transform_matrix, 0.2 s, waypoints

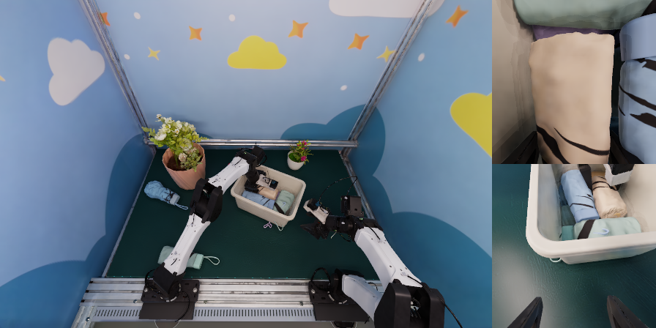R 230 -213 124, 41 64 -65, 84 -54 -1, 60. L 436 -34 50, 3 -35 -94, -89 41 -18, 64. Camera -140 40 882, 66 -1 -75, 1 -100 1
right matrix: 0.359 0.839 0.408 0.230 0.540 -0.543 0.643 -0.213 0.761 -0.011 -0.649 0.124; gripper: 0.060
left matrix: -0.446 -0.895 0.033 0.436 -0.844 0.408 -0.348 -0.034 0.298 -0.182 -0.937 0.050; gripper: 0.064

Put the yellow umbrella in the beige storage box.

right matrix: 0.360 0.839 0.408 0.230 0.540 -0.543 0.643 -0.213 0.761 -0.011 -0.649 0.124
left matrix: -0.428 -0.904 0.004 0.425 -0.828 0.390 -0.402 -0.043 0.362 -0.175 -0.915 0.078; gripper: 0.065
